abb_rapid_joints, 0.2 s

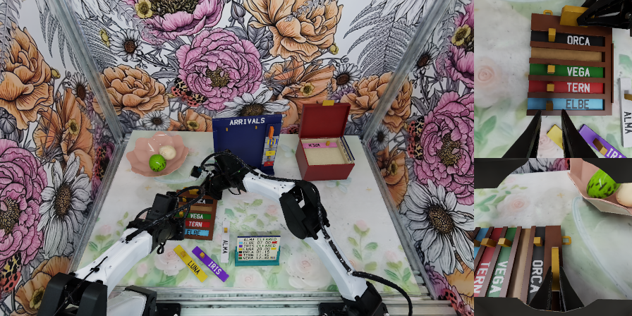R joints 41 149 121 -20 -34 -32, 418 179 33, 6 78 -62, 100 -8 0, 10. L joints -13 66 30 -26 -1 -11, 255 246 57, 46 -9 -88, -6 -100 7, 26. Camera -140 58 887, 65 -2 -76, -1 -100 2
T_ROB_R: MoveAbsJ [40.8,149.4,120.5,-19.6,-34.0,-31.6], vmax, fine, tool0;
T_ROB_R: g_MoveTo 9.8;
T_ROB_L: MoveAbsJ [-13.5,66.3,30.2,-26.0,-1.3,-11.3], vmax, fine, tool0;
T_ROB_L: g_MoveTo 25.9;

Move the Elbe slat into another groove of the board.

T_ROB_R: MoveAbsJ [41.2,149.1,120.1,-18.7,-31.6,-29.4], vmax, fine, tool0;
T_ROB_R: g_MoveTo 0.0;
T_ROB_L: MoveAbsJ [-13.5,66.4,30.2,-26.0,-1.4,-11.2], vmax, fine, tool0;
T_ROB_L: g_MoveTo 26.5;
